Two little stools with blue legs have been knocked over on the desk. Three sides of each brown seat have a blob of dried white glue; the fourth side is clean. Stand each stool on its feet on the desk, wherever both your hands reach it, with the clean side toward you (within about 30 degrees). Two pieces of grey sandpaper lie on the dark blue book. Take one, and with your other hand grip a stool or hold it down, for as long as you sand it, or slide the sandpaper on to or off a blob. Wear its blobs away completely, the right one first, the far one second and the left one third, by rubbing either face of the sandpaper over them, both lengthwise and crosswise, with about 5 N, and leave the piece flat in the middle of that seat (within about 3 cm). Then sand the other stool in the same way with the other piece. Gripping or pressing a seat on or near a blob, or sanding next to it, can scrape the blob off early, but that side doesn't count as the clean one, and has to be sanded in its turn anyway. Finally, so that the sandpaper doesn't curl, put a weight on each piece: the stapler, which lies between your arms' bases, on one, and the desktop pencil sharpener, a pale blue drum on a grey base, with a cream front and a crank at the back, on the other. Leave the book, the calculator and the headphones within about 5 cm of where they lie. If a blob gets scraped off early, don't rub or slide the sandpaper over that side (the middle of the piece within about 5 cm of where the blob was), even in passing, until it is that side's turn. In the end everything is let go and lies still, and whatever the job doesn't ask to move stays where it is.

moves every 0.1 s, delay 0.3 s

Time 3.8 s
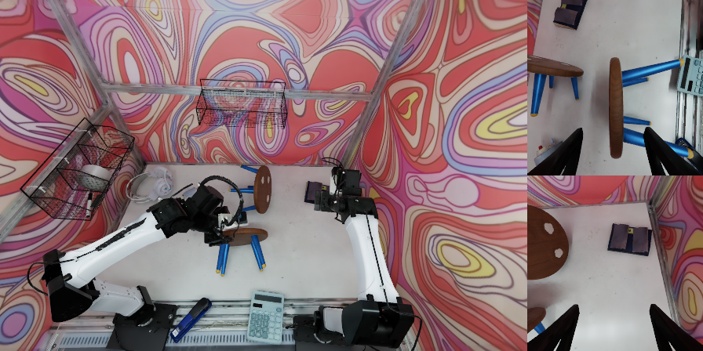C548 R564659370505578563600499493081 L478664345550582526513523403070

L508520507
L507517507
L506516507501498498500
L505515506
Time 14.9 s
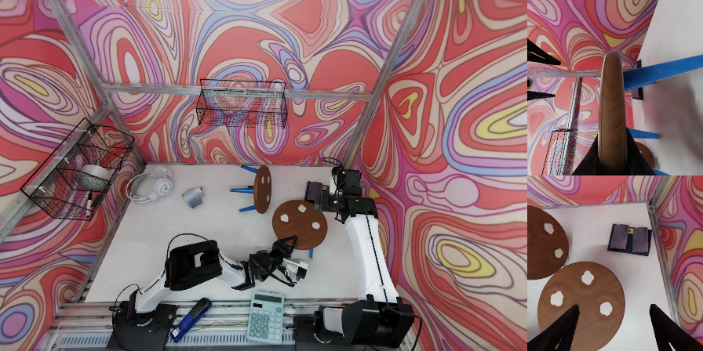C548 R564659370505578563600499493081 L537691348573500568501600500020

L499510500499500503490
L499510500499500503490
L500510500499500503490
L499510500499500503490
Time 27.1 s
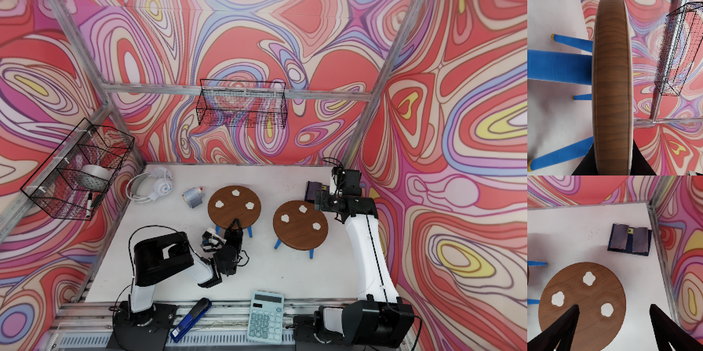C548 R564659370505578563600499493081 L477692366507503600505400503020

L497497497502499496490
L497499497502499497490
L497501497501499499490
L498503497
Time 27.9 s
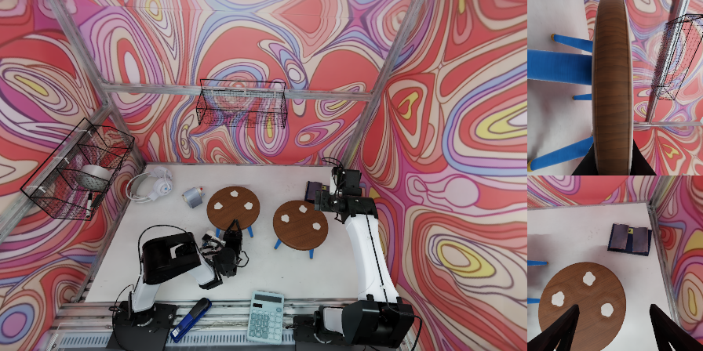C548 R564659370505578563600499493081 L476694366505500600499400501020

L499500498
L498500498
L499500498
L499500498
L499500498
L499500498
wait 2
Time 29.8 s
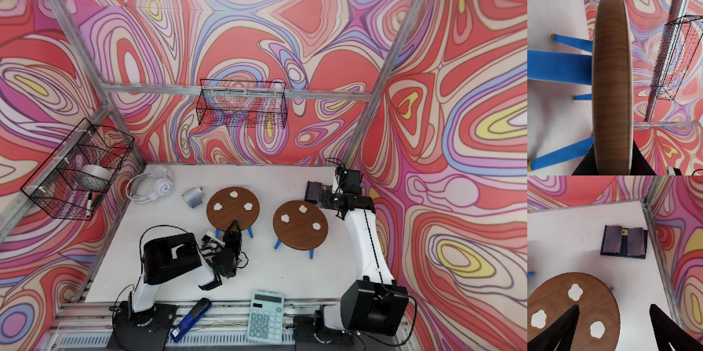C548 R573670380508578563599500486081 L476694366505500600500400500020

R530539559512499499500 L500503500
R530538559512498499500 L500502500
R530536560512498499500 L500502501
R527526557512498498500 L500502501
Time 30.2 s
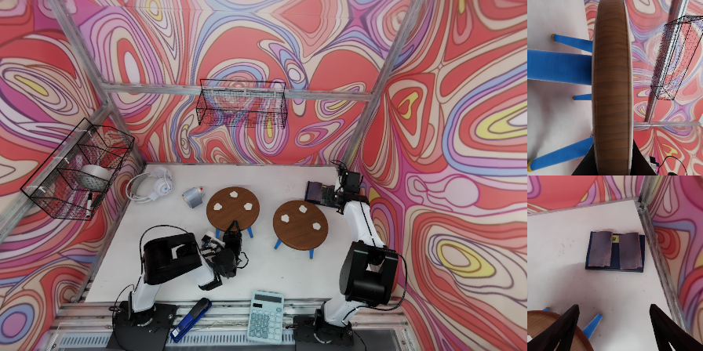C548 R583687396510575565598502483081 L476694365505500600499400500020

R523515554513497497500 L500502500
R517506543512497497500 L500502501
R513504535511497498500 L500502501
R509506525508497498500 L500502501
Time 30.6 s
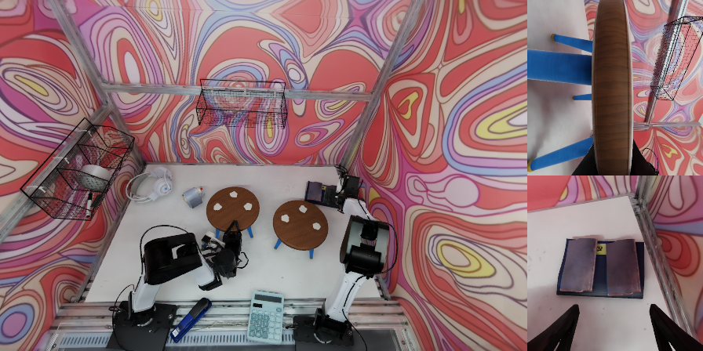C548 R593704410511573568598503482081 L476694365505500600499400500020

R506509520506498499500 L500502500
R503505514505498499500 L500502500
R501499511504498499500 L500502500
R501494509504498499500
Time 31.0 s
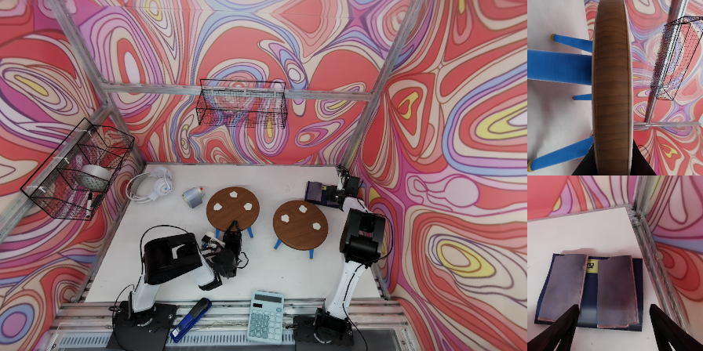C548 R596709417511569572599502483081 L476694365505500600499400500020

R501493508504498499500
R501494507504498499500
R501495506503498499500
R501496505
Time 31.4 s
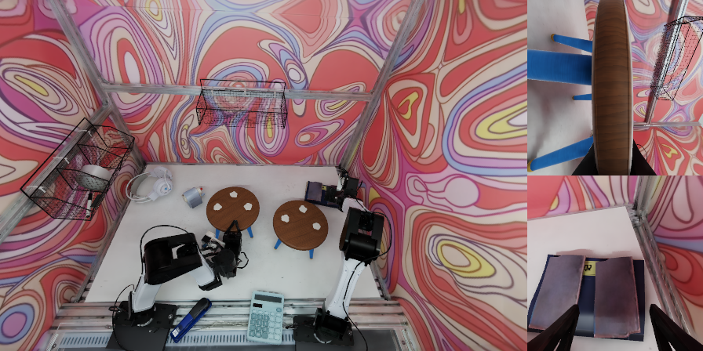C548 R597710419511568573599502483081 L476694365505500600499400500020

R500498503
hold
hold
hold
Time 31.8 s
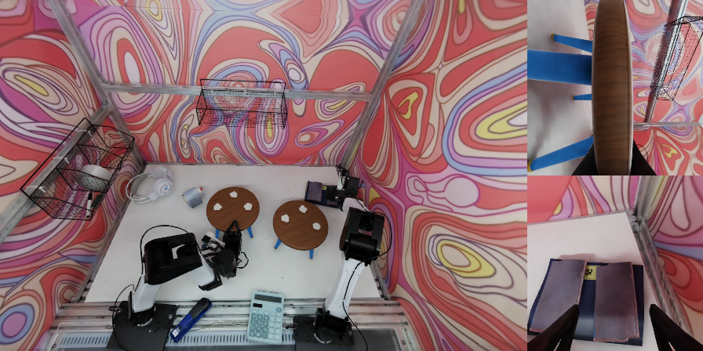C548 R597709420510566575599502485081 L476694365505500600499400500020

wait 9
R501507503
R502514506500498500500
R503518508
R503518508
R502508506
R502502506502498500500
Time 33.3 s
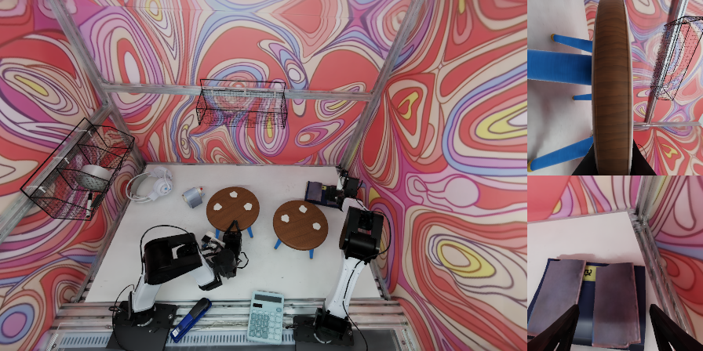C548 R597713421509567574599502486081 L476694365505500600499400500020

R502500506503498500500
R502502506503498499500
R502504504
R501505503
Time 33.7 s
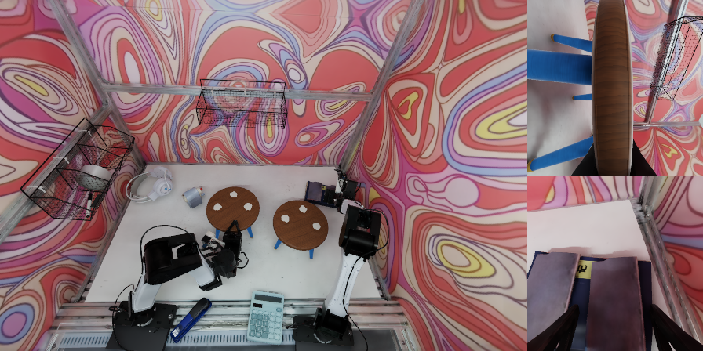C548 R597717422508567574599503487081 L476694365505500600499400500020

R501506502
R501507502
R500507501
R500505500
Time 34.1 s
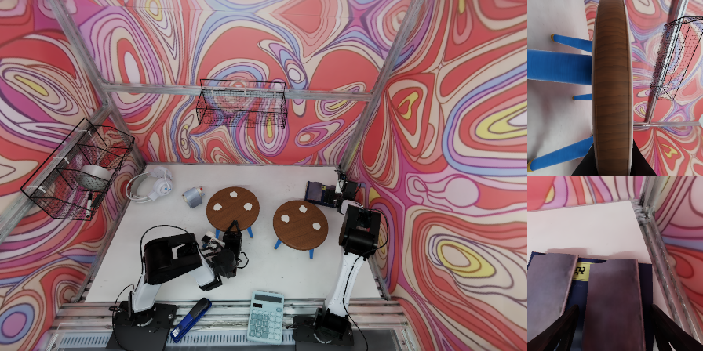C548 R598719423508566574599502488081 L476694365505500600499400500020

R500504500
R500504499
R500504499
R500504498
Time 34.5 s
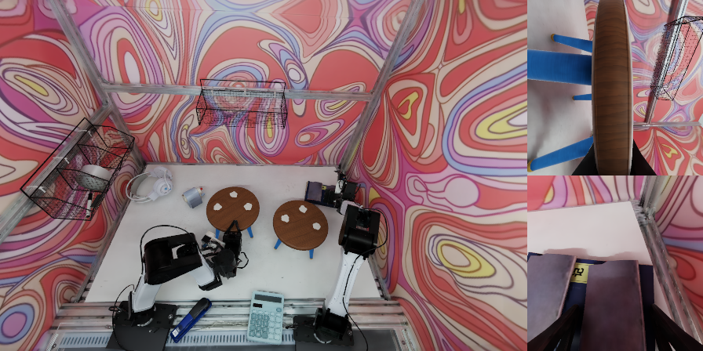C548 R598719423508565575599502488081 L476694365505500600499400500020

R500504498
R500504498
R499504498
R499504498
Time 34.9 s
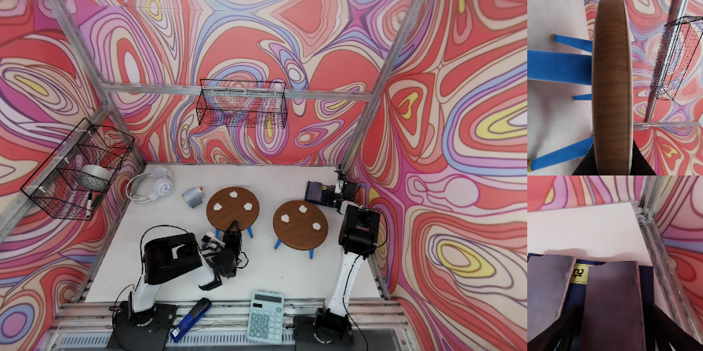C548 R598720424508565576599502488081 L476694365505500600499400500020

R499504498
R499504498
R499503498
R499504498
R499503498
R499503498
R499503498
R499503498
R499503498
R500503498
R499503498
R499503498
R499503498
R500503498
R500503498
R500503498
R500503498499500502500
R500503498499500503500
R499503498499500503500
R499503498
R499503498
R499503498
R499502498
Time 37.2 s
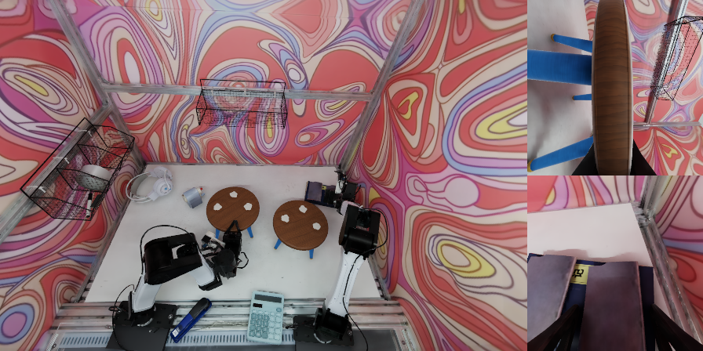C548 R598719424507565576599502489081 L476694365505500600499400500020

R499503498
R499503498
R499503498
R500502499
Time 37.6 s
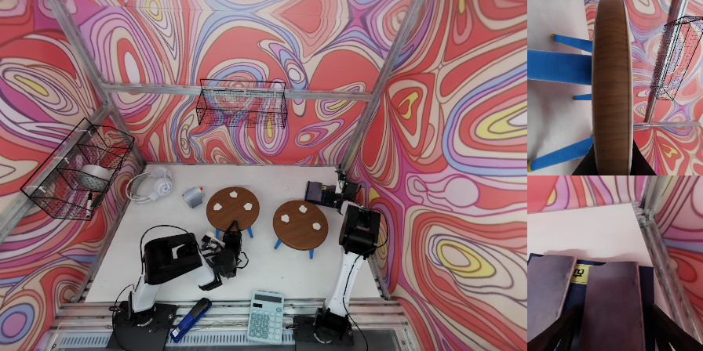C548 R598719424506564576599503489081 L476694365505500600499400500020

R500501499498501500500
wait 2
R500501499498501500495
R500501499498501500495
R499501500498501500492
R499501500498501500492
R499501499498501500492
R500501499499501500492
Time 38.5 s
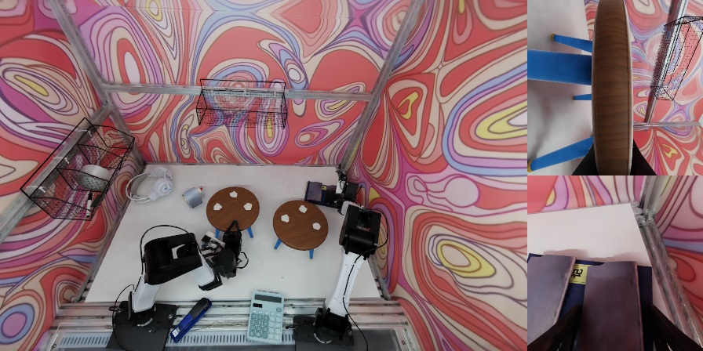C548 R599719423507565576599503488072 L476694365505500600499400500020

R499501500499500500492
R499501500499500500492
R499501500500500500495
R499501500500500500506
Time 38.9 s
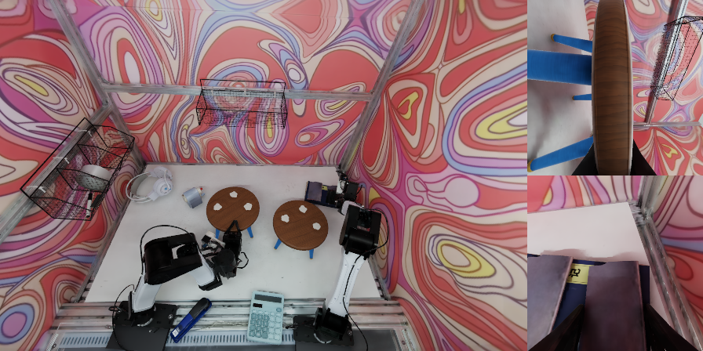C548 R599719423507565575599503488068 L476694365505500600499400500020

hold
hold
hold
hold
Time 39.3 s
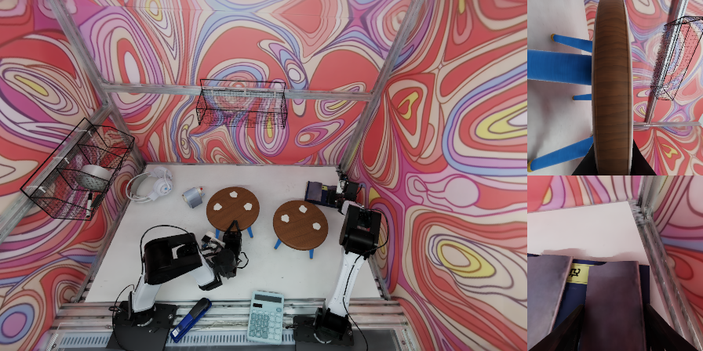C548 R599719423507566575599503488068 L476694365505500600499400500020

R501488505504500498490
R502476511507499497490
R502465511508499497490
R502454512509499496490
R502441511508499496490
R503427511509499496490
R503428512510499495490
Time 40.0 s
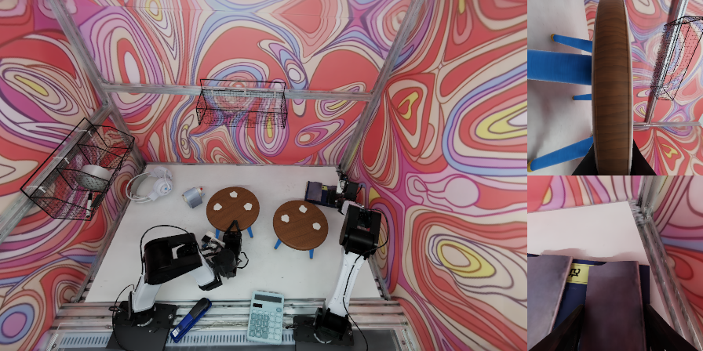C548 R599719423507566574599503488068 L476694365505500600499400500020

R505430516514499494490
R497421519517495492490
R497425520518495492490
R499426521518495492490
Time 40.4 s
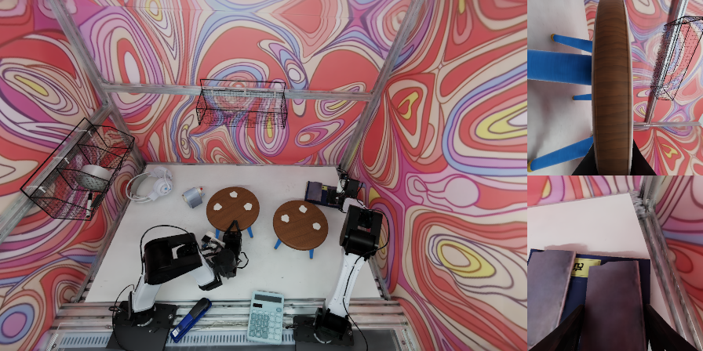C548 R598717421506571570599504487068 L476694365505500600499400500020

R502429521519496492490
R496422520520492490490
R496423520520492490490
R497425520520493491490
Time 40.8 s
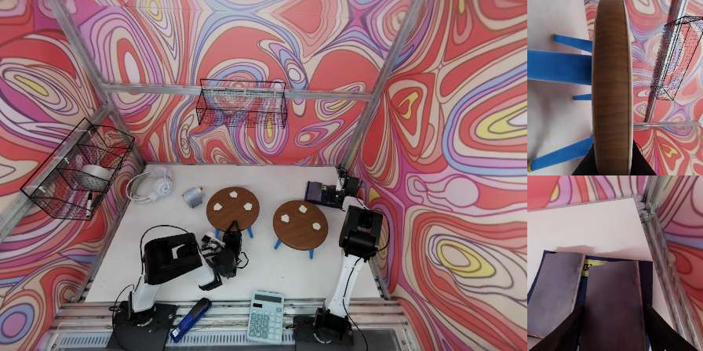C548 R596715421505571570599504489068 L476694365505500600499400500020

R499431520519494492490
R498434518518494492490
R486427518520488490490
R486428518520488490490
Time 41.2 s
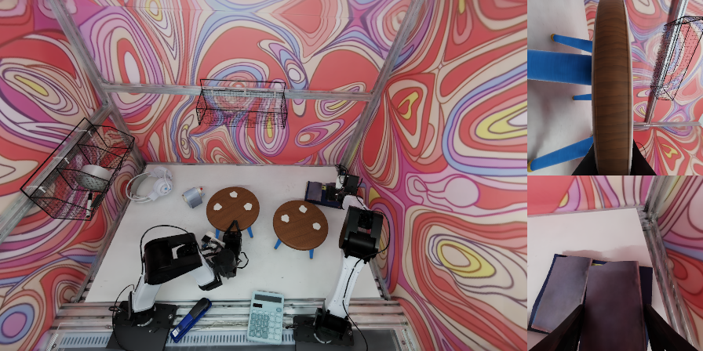C548 R595710421505569572600502492068 L476694365505500600499400500020

R489429518520490491490
R483428516522487490490
R487433515521489490490
R477428515523484488490
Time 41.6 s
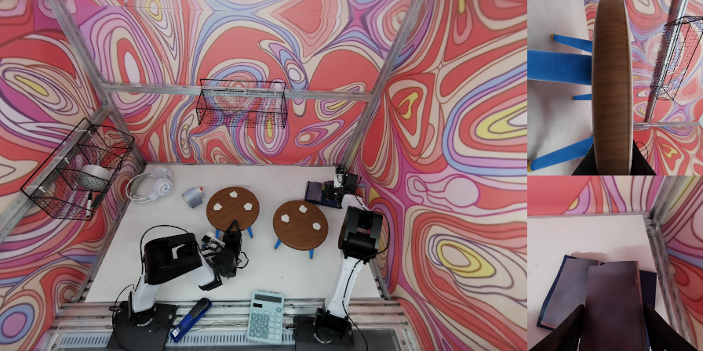C548 R591706423502567574600499498068 L476694365505500600499400500020

R482428518524487489490
R489429518523489491490
R483426518525487489490
R488429517524489490490
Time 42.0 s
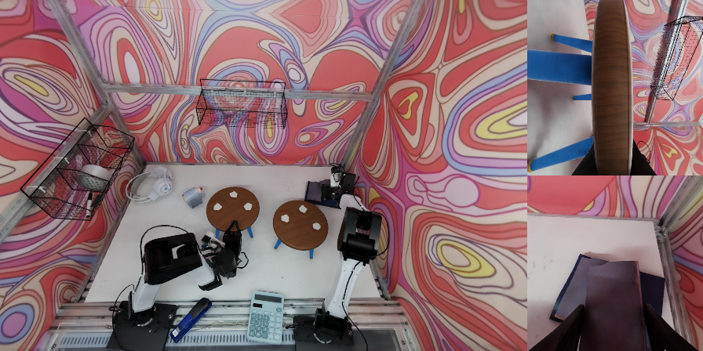C548 R585705422497566575600496508068 L476694365505500600499400500020

R476425516526484488490
R481426516525487490490
R487430515524490491490
R481427514525487490490
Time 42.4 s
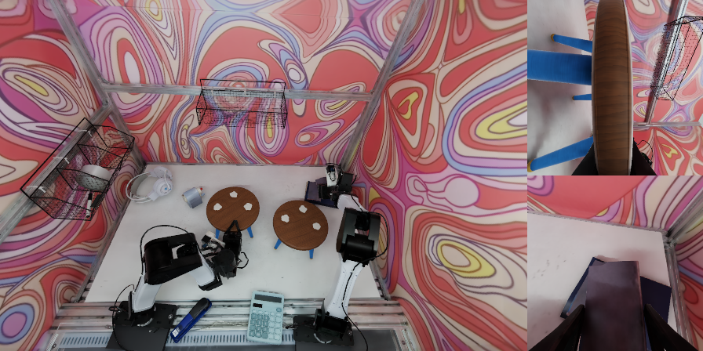C548 R581702423493563577598492516068 L476694365505500600499400500020

R486431514524489491490
R487432514523490492490
R478428513525487491490
R483430512524489492490
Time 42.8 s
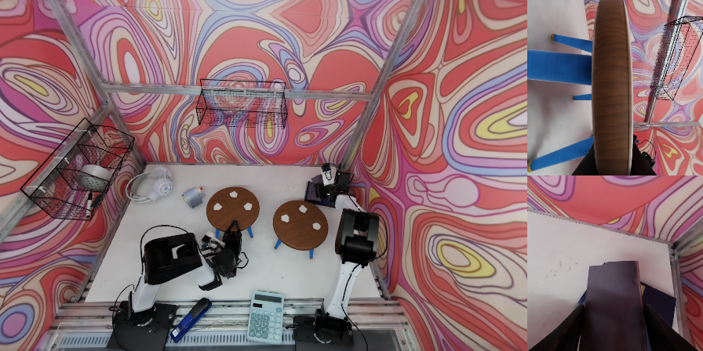C548 R576700423488560579596488524068 L476694365505500600499400500020

R472426510526485490490
R479428511525488492490
R482430510524489492490
R476428509525487492490
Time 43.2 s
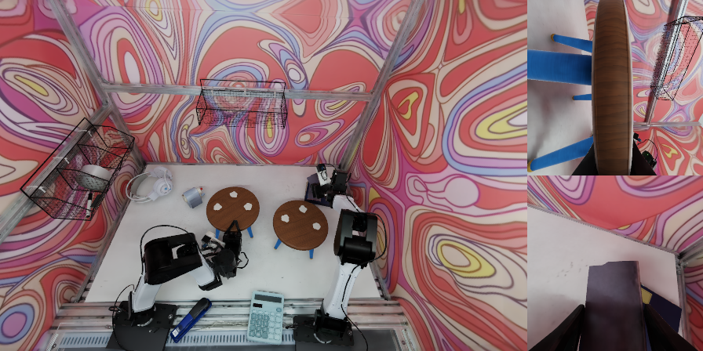C548 R570697423484558580594484531068 L476694365505500600499400500020

R467427506526484492490
R471428506525486493490
R481431508524490494490
R486432509524491494490
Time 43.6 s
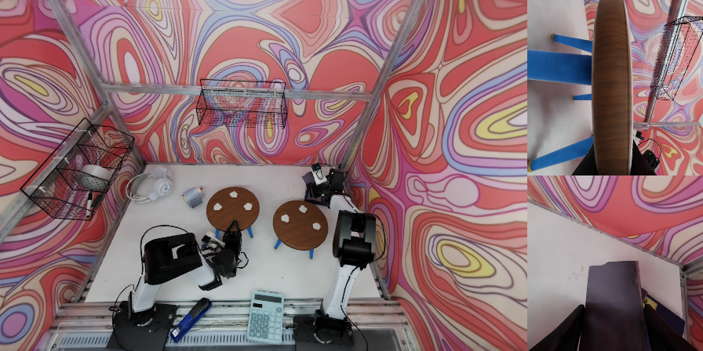C548 R564695423478555580590480539068 L476694365505500600499400500020

R478432505525489494490
R465429501525485494490
R468430502525486495490
R480430505524490496490
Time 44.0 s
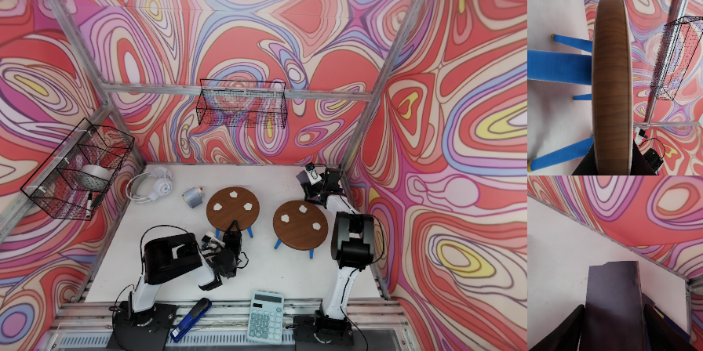C548 R558692423473553580586476545068 L476694365505500600499400500020

R484433505524491496490
R475434501523489497490
R463431497524486497490
R467432498524487497490
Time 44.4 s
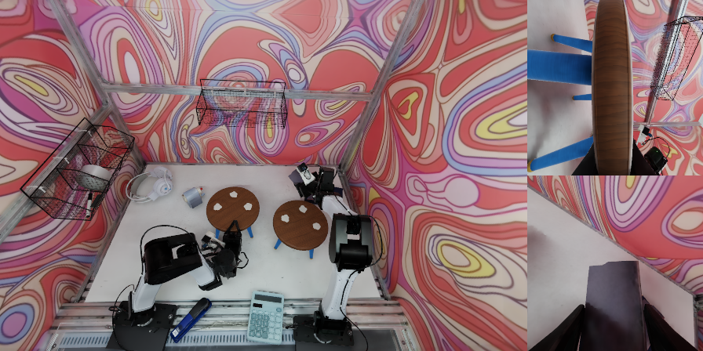C548 R549689422466551579581473552068 L476694365505500600499400500020

R467430498524487498490
R468432496523487499490
R462434493522486499490
R456435489521484499490
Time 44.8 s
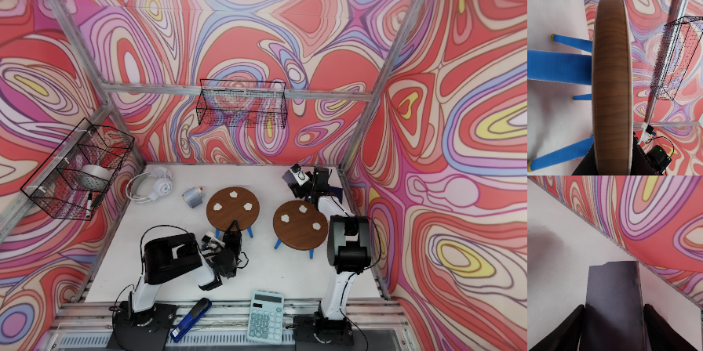C548 R539686419458549577575471559068 L476694365505500600499400500020

R454437486519484500490
R456440483516484501490
R459444482514486502490
R460448479510486503490
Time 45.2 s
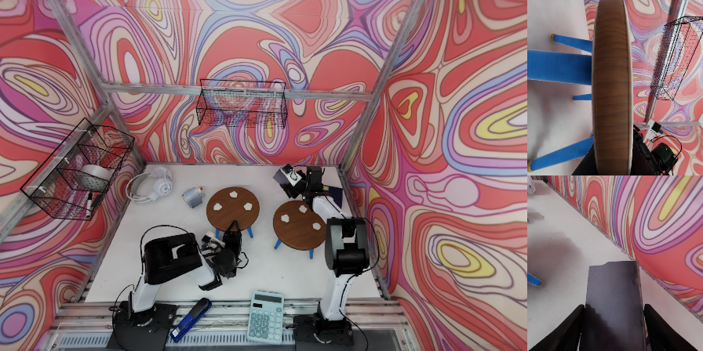C548 R525682415449546572567469567068 L476694365505500600499400500020

R460449477508487503490
R464449479507488503490
R465448478505489504490
R465446477503490505490
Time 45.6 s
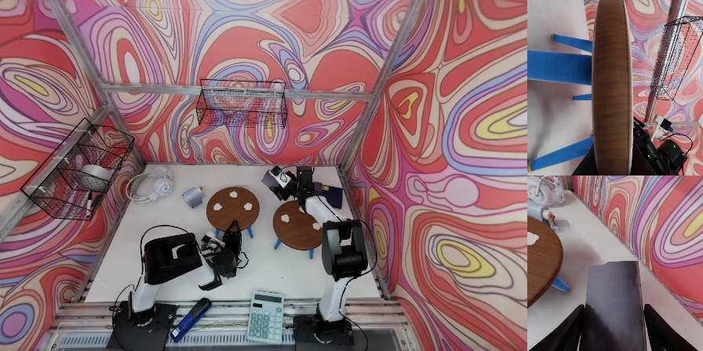C548 R514682409442550564560473575068 L476694365505500600499400500020

R472445483505492505490
R472446480502493505490
R472449477498493505490
R467452474496493505490
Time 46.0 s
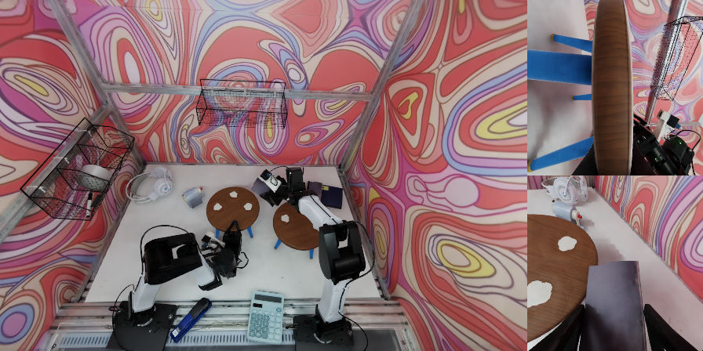C548 R504684400437557552553483583068 L476694365505500600499400500020

R463454472495493505490
R472457481500494506490
R480465490504495506490
R485473499508496507490
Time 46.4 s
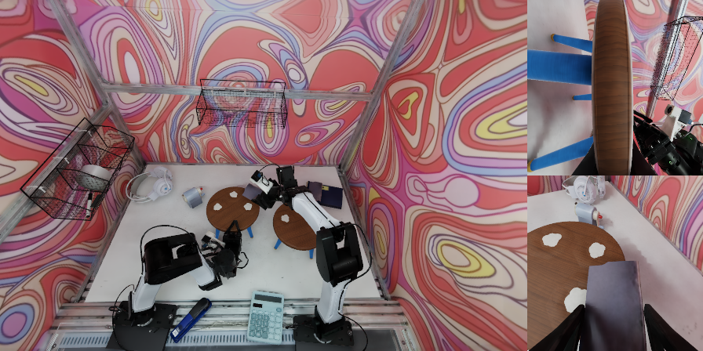C548 R494682391435565539549496587068 L476694365505500600499400500020

R489477503510496507490
R492483505511497507490
R494488505511497506490
R494487507512497507490
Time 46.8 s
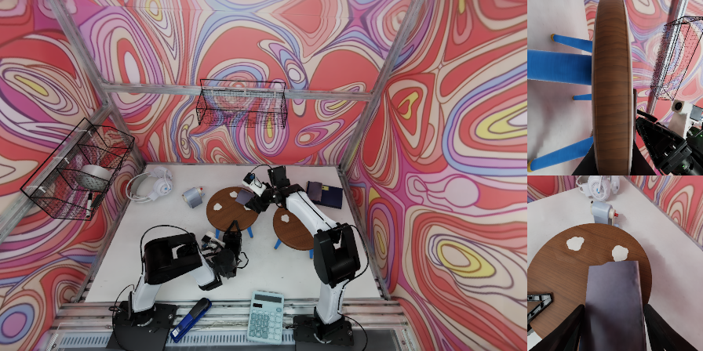C548 R491683387435568534547501588068 L476694365505500600499400500020

R493483510512497507490
R492482511512497507490
R492483511511497507490
R493486509510497506490
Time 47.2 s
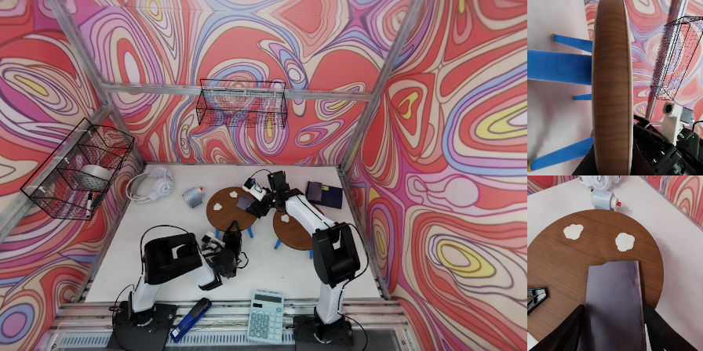C548 R491690385435569532547503588068 L476694365505500600499400500020

R494490508508497505490
R495490508508498504490
R497492507507498504490
R498495506505498503490
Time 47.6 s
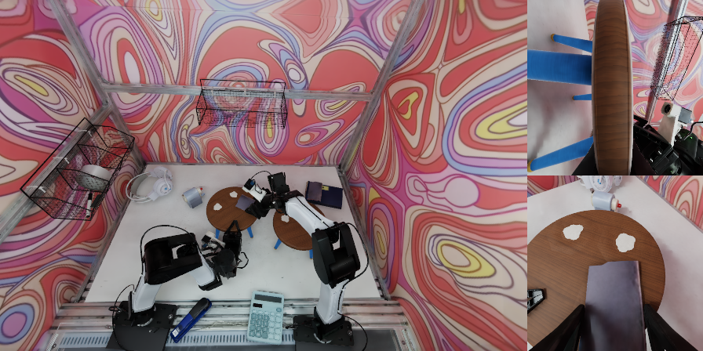C548 R491690385434567532546503589068 L476694365505500600499400500020

R498498504504498502490
R499501503503499502490
R499502503503499502490
R499502503503499502490
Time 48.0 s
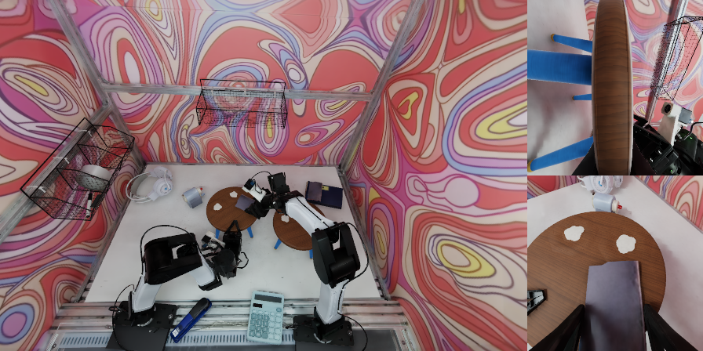C548 R490689385433567532546504589068 L476694365505500600499400500020

R499502503503498501490
R500502503503498501490
R500502503503498501490
R500502503503499501490
R500502503503499501490
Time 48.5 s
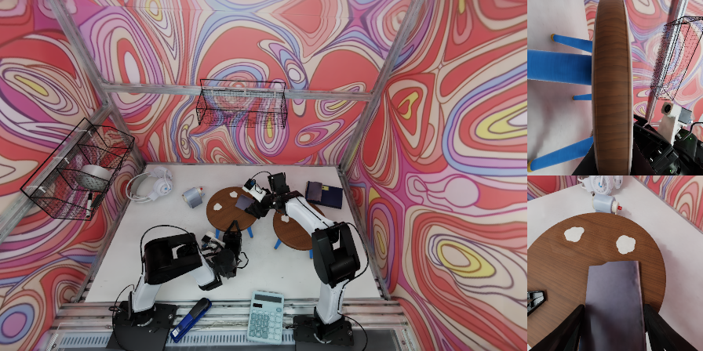C548 R490689385433566532546504589068 L476694365505500600499400500020

R500502503503498501490
R500502503503498501490
R500502501503498501514
R500501500503498501506
R500501500503499500500
R501502501
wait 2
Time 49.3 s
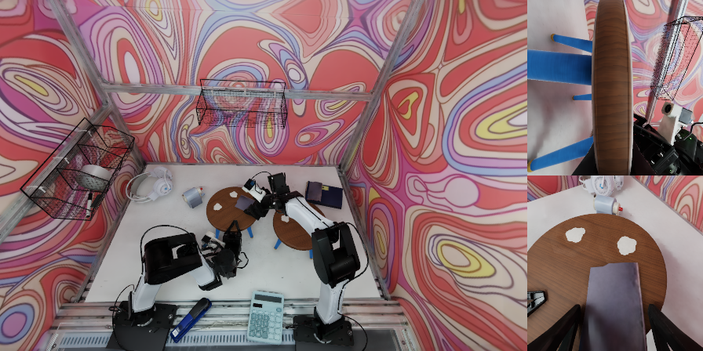C548 R490689385432566533546503589074 L476694365505500600499400500020

hold
hold
hold
hold
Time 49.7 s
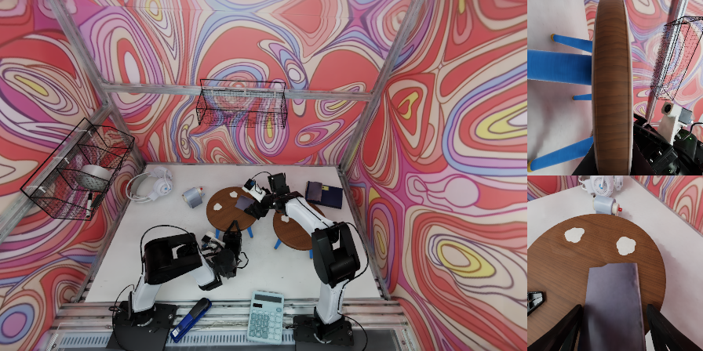C548 R490689385432565533546503589074 L476694365505500600499400500020

R501501500
R500500500503499499500
R501500500503499499500
R501500500503499499500
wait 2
R500500500502500499495
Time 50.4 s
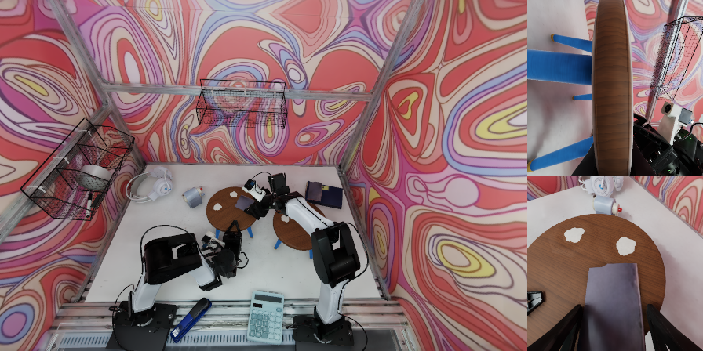C548 R490690385432565533545502589074 L476694365505500600499400500020

R500500500502500499495
R500499500502500499492
R501499500502500499492
R501500500502500499492
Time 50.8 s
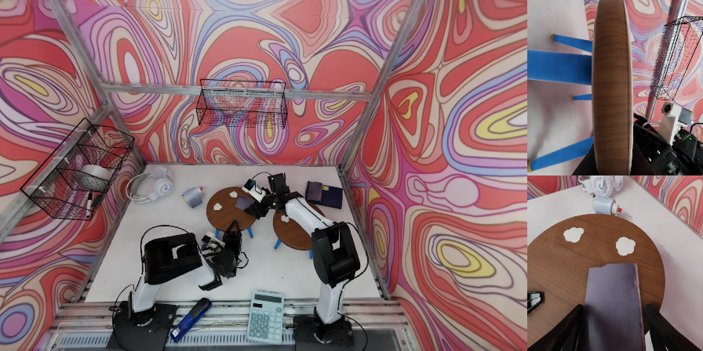C548 R490690386432565533545502589069 L476694365505500600499400500020

R501500500502500499495
R492499487498498502491
R484497474495496504491
R478496465492495506491
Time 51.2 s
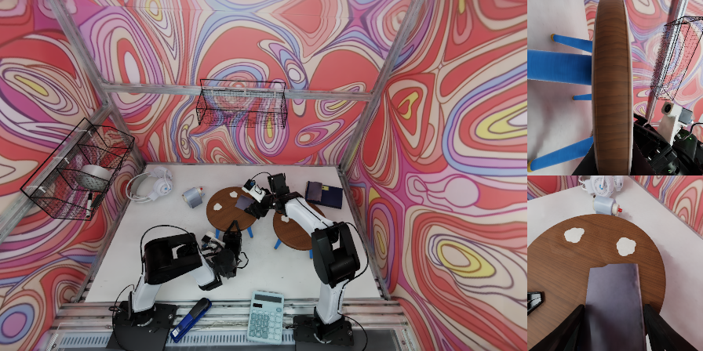C548 R490690386432565533545502589068 L476694365505500600499400500020

R479495464492494505490
R484495467492495505490
R500496491498500499490
R512499509503504495490
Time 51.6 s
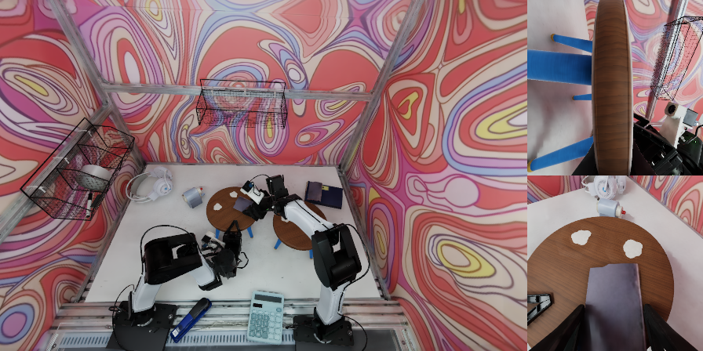C548 R486689381430564531543504590068 L476694365505500600499400500020

R515501515505505493490
R521501527507506491490
R526502538508507490490
R526502539507508491490
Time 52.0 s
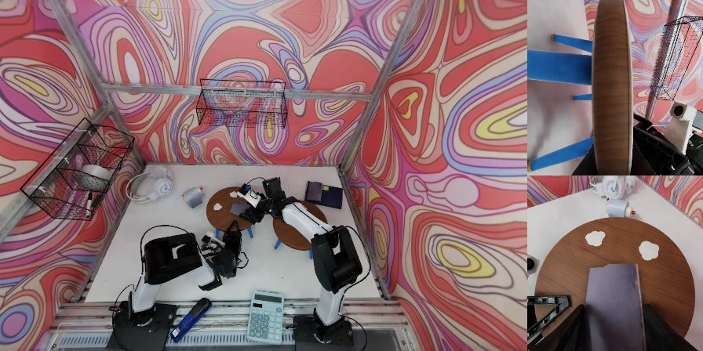C548 R485689379430564530542503591068 L476694365505500600499400500020

R528501538506508493490
R526502532504506494490
R513499513500502499490
R500496494496498504490
